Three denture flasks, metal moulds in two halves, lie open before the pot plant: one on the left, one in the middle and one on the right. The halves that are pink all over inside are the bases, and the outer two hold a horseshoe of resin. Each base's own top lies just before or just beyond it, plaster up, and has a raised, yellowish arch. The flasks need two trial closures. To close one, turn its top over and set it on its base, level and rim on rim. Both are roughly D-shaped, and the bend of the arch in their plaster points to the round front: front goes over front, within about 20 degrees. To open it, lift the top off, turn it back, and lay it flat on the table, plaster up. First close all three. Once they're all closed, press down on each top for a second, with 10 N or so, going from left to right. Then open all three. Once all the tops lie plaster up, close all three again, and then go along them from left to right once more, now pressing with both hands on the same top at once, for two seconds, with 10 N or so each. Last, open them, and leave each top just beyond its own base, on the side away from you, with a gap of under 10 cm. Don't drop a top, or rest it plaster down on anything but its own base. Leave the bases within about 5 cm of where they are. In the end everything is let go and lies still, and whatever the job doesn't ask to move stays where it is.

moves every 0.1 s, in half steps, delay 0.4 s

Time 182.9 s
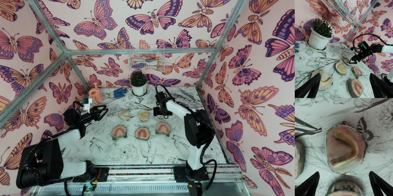C552 R529691358500597526600499504095 L433648347579499561550443435095

R502512501
R502524501
R503534503
R501536506
R501530512
R501524518
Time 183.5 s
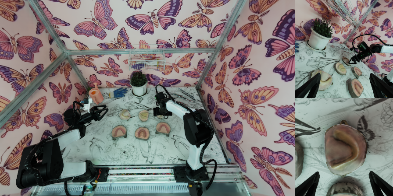C552 R529692358500597525600499504095 L433648347579499561550443435095

R501514527
R501506531
R499496535
R495484538
